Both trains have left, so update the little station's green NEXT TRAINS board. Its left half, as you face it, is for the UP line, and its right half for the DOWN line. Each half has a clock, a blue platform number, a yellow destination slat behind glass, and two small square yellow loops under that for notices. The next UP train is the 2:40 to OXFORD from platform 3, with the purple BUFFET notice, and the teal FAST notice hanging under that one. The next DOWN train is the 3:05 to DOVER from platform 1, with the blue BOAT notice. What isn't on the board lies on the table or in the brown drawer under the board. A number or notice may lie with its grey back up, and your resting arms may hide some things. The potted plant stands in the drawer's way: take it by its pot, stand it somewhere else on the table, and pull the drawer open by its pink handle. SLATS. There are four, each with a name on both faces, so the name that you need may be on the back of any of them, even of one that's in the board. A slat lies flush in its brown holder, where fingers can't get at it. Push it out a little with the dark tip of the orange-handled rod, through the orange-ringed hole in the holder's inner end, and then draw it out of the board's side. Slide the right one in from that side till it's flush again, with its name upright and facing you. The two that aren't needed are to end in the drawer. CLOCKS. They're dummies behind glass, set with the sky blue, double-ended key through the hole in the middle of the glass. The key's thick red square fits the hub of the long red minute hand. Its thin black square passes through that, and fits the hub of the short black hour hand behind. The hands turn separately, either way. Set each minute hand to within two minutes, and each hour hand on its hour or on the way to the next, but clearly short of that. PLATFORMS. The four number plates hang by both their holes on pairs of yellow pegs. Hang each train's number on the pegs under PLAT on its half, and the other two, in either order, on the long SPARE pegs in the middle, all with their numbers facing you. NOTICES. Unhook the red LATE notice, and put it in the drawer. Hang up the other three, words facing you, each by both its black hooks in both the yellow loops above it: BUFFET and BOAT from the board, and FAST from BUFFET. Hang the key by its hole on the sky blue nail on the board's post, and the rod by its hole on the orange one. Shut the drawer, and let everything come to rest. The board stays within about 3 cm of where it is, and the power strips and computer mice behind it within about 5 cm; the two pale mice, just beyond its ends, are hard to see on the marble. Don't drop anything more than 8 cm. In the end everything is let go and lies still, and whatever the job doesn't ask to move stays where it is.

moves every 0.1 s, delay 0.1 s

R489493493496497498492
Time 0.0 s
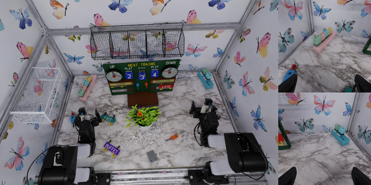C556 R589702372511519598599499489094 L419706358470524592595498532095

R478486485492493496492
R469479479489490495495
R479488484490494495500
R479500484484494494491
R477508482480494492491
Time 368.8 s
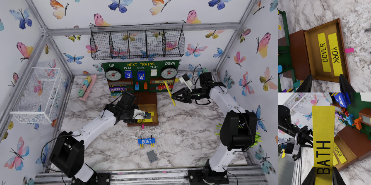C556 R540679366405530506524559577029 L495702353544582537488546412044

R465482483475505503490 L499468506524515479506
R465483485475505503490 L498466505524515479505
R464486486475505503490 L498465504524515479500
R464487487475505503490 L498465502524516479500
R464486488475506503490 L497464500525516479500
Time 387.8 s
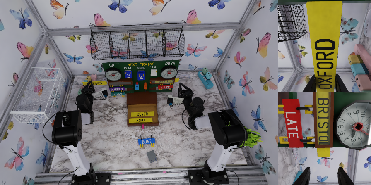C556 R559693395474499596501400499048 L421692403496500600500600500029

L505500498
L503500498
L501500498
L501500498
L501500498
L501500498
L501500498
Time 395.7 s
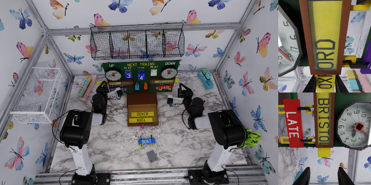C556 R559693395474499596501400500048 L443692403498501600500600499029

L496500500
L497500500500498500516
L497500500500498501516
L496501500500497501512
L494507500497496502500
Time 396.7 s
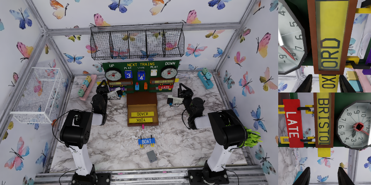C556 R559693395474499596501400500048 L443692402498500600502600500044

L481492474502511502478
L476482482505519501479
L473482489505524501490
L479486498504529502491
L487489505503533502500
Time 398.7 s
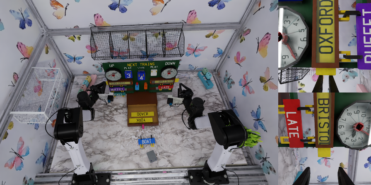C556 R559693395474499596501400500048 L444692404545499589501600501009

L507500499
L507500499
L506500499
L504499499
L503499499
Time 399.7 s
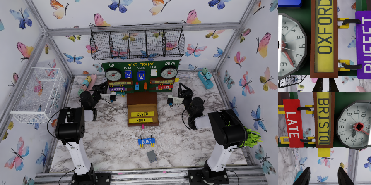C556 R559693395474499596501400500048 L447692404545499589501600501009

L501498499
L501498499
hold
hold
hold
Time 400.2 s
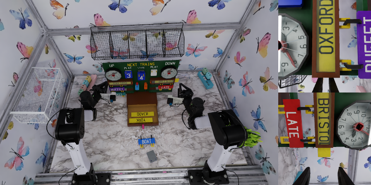C556 R559693395474499596501400500048 L447692404544500590501600500009

hold
L495501489
L491502480
L491500480
L494494482
L494491484504500500500
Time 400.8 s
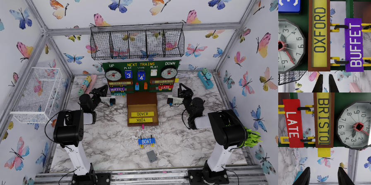C556 R559693395474499596501400500048 L446694398545503589501600496009

L495491483504500500500
L495491485504500500500
L495491489505500501500
L495492491504500501500
L495493491504500500500
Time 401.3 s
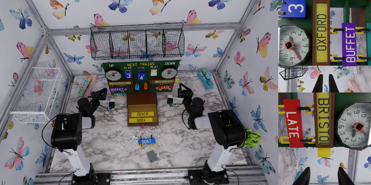C556 R559693395474499596501400500048 L446694392544503590501600496009

L495493491504500500500
L495493491504500500500
L495493494504500500500
L496492497504500500500
L496493499504500500500
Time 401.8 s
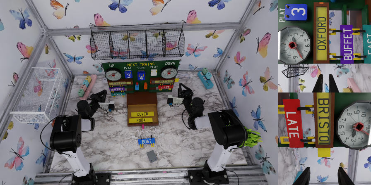C556 R559693395474499596501400500048 L446694389544503590501600497009

L496494500503500500500
L496494500
L496494500
L497494500
L498496500
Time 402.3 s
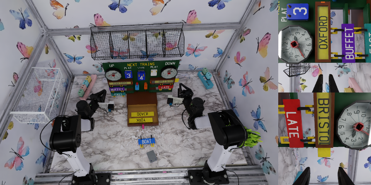C556 R559693395474499596501400500048 L445693389544502590500600498009

L500497500
hold
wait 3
R499500505
R498500510
R497500513
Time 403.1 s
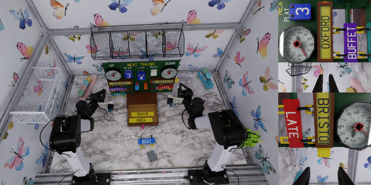C556 R558692395474499596501400499048 L445692388545500590500600500009

R497504512
R497507510
R497508509497500500500
R497507510
R498507508
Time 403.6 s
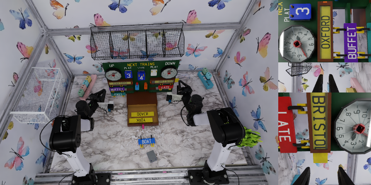C556 R557691399473497596502400498048 L445692388545500590500600500009

R499507506
R499508504
R499507503
R499506503
R500506502
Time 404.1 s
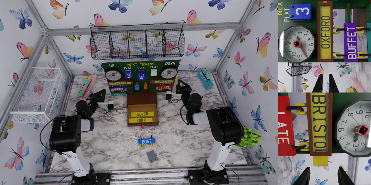C556 R557691401473498596502400498048 L445692388545500590500600500009

R500506502
R500506502
R500505502
R500503501
hold
hold
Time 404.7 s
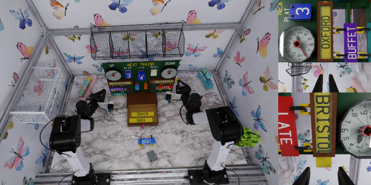C556 R557693401473500596502400500048 L445692388545500590500600500009

hold
R500500502
R499500504
R499501505
R499501506
R498501507
R498501508
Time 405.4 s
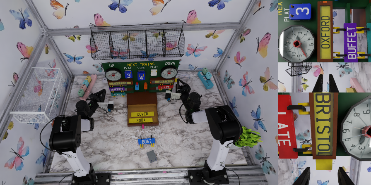C556 R556693403474499596502400500048 L445692388545500590500600500009

R498501505
R498501505
R499501506
R499500506
R500501503
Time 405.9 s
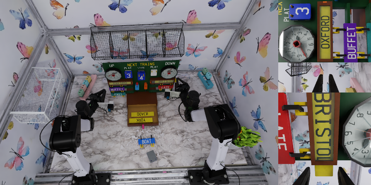C556 R555693406474499596502400500048 L445692388545500590500600499009

hold
hold
hold
R500502500500499500470
R500502500500499500470
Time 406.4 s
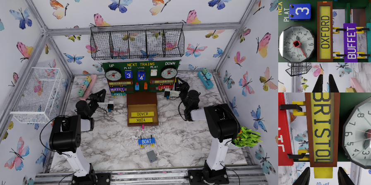C556 R555693406474499596502400500041 L445692388545500590500600499009

R500501500500500500484
R500501500500500500489
R500501500500500500489
R500500500500499500489
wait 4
R505500500
R511500500
R523500500
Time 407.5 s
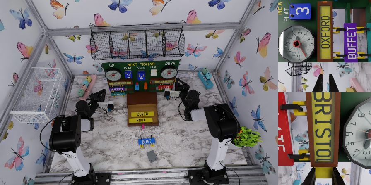C556 R555693406473499596502400500029 L445692388545500590500600499009

R534500500500501499490
R543500499
R551500499500504500490
R554500499499505500490
R551499499499505500490
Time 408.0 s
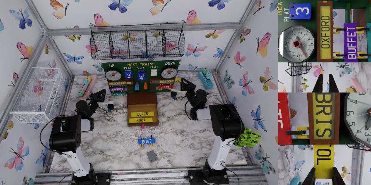C556 R566693407469499595502400499029 L445692388545500590500600499009

R548499499499504499490
R547499499499503499490
R544498495
R541498492
R515502484493501498490
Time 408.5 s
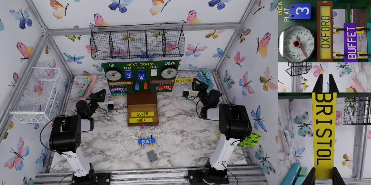C556 R585694407473500596503400500029 L445692388545500590500600499009

R489506476485499498490
R477504478487498498490
R470500478485498498490
R472506479482501498490
R479511480482502498490
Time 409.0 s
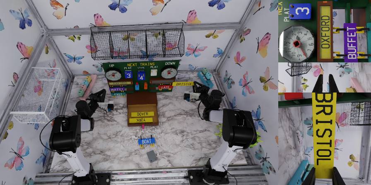C556 R581696401471514595502401515029 L445692388545500590500600499009

R476513478481502498490
R475516476478503497490
R481514478481503497490
R476511476480503498490
R477510476479504498490
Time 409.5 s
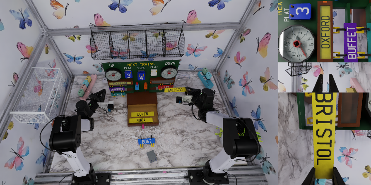C556 R569701393470537588499408539029 L445692388545500590500600499009

R483505481483504498490
R478503480482503499490
R477505477480504499490
R482503480483504499490
R477502477482503499490
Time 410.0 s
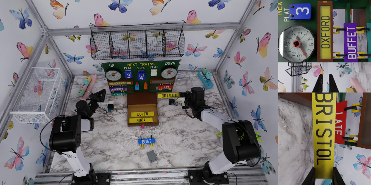C556 R558707386472558576498420560029 L445692388545500590500600499009

R477504474480504499490
R483501479484504499490
R478505476482503499490
R477512473478503498490
R482511477481503498490
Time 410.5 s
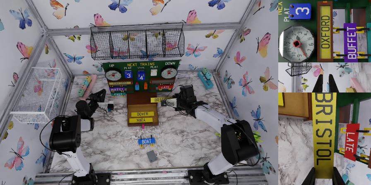C556 R547708379473573563498434575029 L445692388545500590500600499009

R478513474479502498490
R478515470477503498490
R482512476480502498490
R477512473479502498490
R476512469477502498490
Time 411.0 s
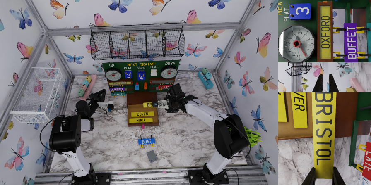C556 R536712372474586544497454588029 L445692388545500590500600499009

R480510473480502498490
R478510470479501498490
R480509470478501499490
R480508472479500499490
R486505475484500500490
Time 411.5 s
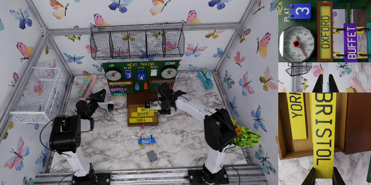C556 R526717366477594525498474596029 L445692388545500590500600499009

R490504475485500499490
R491503477486500499490
R489502481487499500490
R490502480488499500490
R493501481489499500490
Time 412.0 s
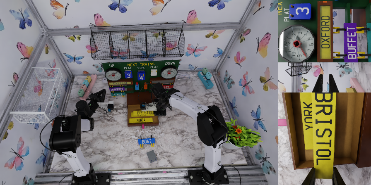C556 R521719362478597512498487599029 L445692388545500590500600499009

R493500482490499500490
R493500483491499500490
R493500483491499500490
R494500484492499500490
R497499486493499500490
